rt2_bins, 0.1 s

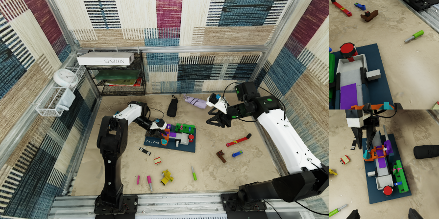R 299 -142 297, 27 69 -67, 93 -37 -1, 52. L 312 74 118, -35 -78 -51, -91 42 -2, 23. Camera -109 69 863, 63 0 -78, -2 -100 -1

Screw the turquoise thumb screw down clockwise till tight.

0 128 128 128 128 128 128 104 127 127 132 136 133 134 192
